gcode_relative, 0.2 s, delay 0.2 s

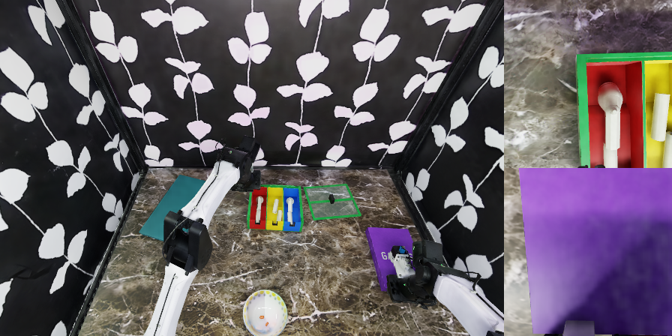R 205 -356 33, 22 -2 -98, -6 -100 1, 31. L 519 86 138, 36 -13 -92, -9 -99 10, 5. Camera -60 57 836, 70 2 -72, 2 -100 -1

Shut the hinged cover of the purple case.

T1 G91 G1 X-7.8 Y1.6 Z17.6 A-0.1 B1.4 C2.7 S32.3
T2 G91 G1 X0.0 Y0.0 Z0.0 A0.0 B0.0 C0.0 S4.5
